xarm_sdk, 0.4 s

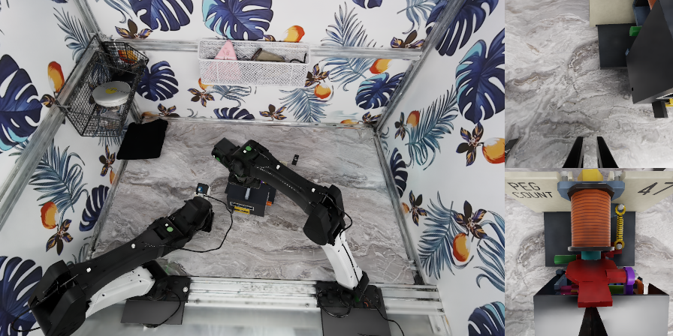R 330 31 166, 36 -6 -93, -22 -98 -2, 0. L 239 173 107, 70 -14 -70, -21 -98 -2, 11. Camera -144 17 936, 56 0 -83, 3 -100 2
right.set_servo_cartesian([329.6, 31.2, 165.7, -178.9, -21.3, -13.0])
right.set_gripper_position(0)
left.set_servo_cartesian([238.6, 173.3, 107.2, -178.6, -45.3, -13.1])
left.set_gripper_position(102)

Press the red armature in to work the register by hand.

right.set_servo_cartesian([332.6, 32.4, 161.0, -179.9, -21.2, -12.2])
left.set_servo_cartesian([238.4, 173.3, 107.0, -178.6, -45.3, -13.1])
left.set_gripper_position(96)
